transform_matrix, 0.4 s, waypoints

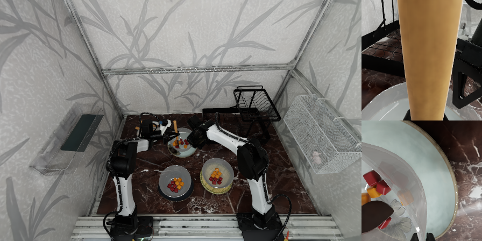R 391 -15 90, 22 27 -94, -60 -72 -35, 7. L 441 74 147, 16 -98 -11, -98 -17 11, 18. Camera -132 36 904, 67 1 -75, -3 -100 -4
right matrix: 0.770 -0.597 0.224 0.391 -0.638 -0.722 0.269 -0.015 0.001 -0.350 -0.937 0.090; gripper: 0.007
left matrix: 0.124 -0.979 0.163 0.441 -0.090 -0.174 -0.981 0.074 0.988 0.107 -0.109 0.147; gripper: 0.018

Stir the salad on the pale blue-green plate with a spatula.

right matrix: 0.765 -0.603 0.225 0.391 -0.644 -0.719 0.262 -0.017 0.004 -0.345 -0.938 0.090; gripper: 0.002
left matrix: -0.107 -0.984 0.141 0.460 -0.117 -0.128 -0.985 0.058 0.987 -0.122 -0.101 0.149; gripper: 0.000
